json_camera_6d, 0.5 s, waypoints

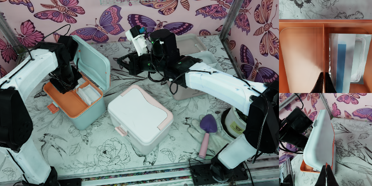R -66 -112 693, -87 -12 49, 50 -34 80, 0. L -284 -18 803, -15 42 89, 69 -61 40, 2. Camera 782, 0 -56 -83
{"right": {"position": [-0.066, -0.112, 0.693], "rotation": [-0.071, -0.934, -0.350, 0.495, -0.338, 0.800], "gripper": 0.000}, "left": {"position": [-0.284, -0.018, 0.803], "rotation": [-0.711, -0.674, 0.203, 0.688, -0.605, 0.400], "gripper": 0.002}}

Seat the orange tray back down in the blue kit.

{"right": {"position": [-0.040, -0.103, 0.695], "rotation": [-0.090, -0.941, -0.328, 0.510, -0.326, 0.796], "gripper": 0.000}, "left": {"position": [-0.284, -0.018, 0.803], "rotation": [-0.711, -0.673, 0.204, 0.688, -0.605, 0.400], "gripper": 0.000}}
